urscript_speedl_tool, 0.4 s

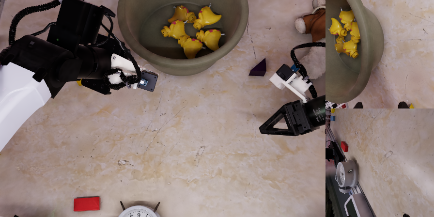R 203 721 254, -81 57 -12, 51 79 33, 49. L -103 630 362, 40 83 40, -31 53 -79, 35. Camera 850, -4 92 39, 100 4 0

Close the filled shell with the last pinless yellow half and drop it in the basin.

speedl(in_tool([0.000, 0.000, 0.000, 0.00, 0.00, 0.00]), a=5) # right
rq_move(119) # right
speedl(in_tool([-0.007, 0.164, -0.113, 0.09, -0.01, 0.00]), a=5) # left
rq_move(159) # left
